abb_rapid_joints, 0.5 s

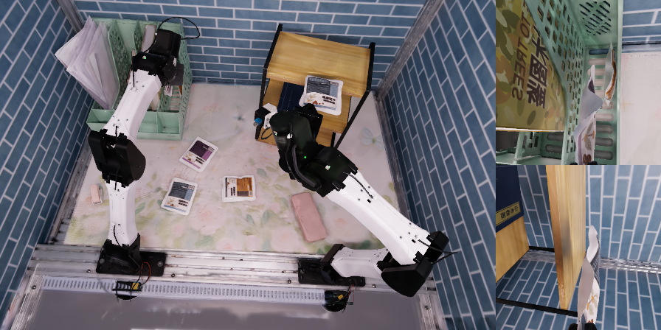R joints 49 71 81 -37 63 -66, 310 -176 398, 94 -28 -21, 20 -5 98, 2. L joints -13 126 133 -59 -21 -5, 554 243 243, 65 23 -73, 9 -97 -23, 4. Camera -164 -33 959, 48 0 -87, 4 -100 3
T_ROB_R: MoveAbsJ [48.9,71.1,80.8,-36.7,63.0,-66.1], vmax, fine, tool0;
T_ROB_R: g_MoveTo 2.3;
T_ROB_L: MoveAbsJ [-12.6,125.7,133.4,-58.7,-21.3,-5.1], vmax, fine, tool0;
T_ROB_L: g_MoveTo 3.9;

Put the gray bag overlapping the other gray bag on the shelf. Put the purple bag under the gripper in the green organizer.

T_ROB_R: MoveAbsJ [30.7,71.9,80.2,-24.4,42.9,-79.5], vmax, fine, tool0;
T_ROB_R: g_MoveTo 0.0;
T_ROB_L: MoveAbsJ [-12.3,136.7,142.0,-56.8,-24.3,-4.6], vmax, fine, tool0;
T_ROB_L: g_MoveTo 0.0;
